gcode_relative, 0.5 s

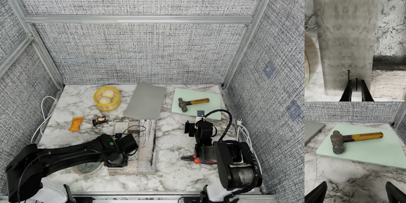R 386 -307 74, 90 -7 -42, -6 -100 5, 92. L 176 96 61, 20 4 -98, 2 -100 -4, 12. Camera -131 -64 872, 64 0 -77, 0 -100 0

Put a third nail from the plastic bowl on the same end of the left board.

T2 G91 G1 X6.9 Y43.0 Z29.5 A-0.2 B2.3 C-1.6 S11.0
